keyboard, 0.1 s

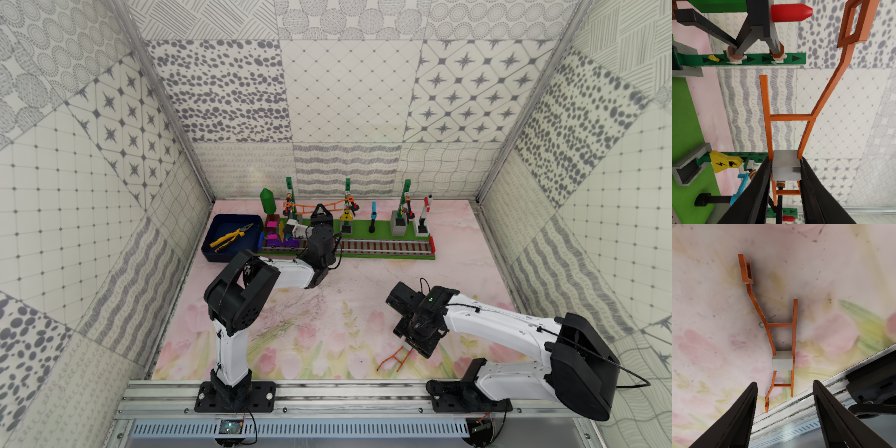R 211 821 257, -1 100 1, 76 2 -65, 59. L -50 662 614, -12 1 99, 1 -100 1, 28. Camera 878, 0 76 64, 100 0 0

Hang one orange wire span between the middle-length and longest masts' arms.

L> x28
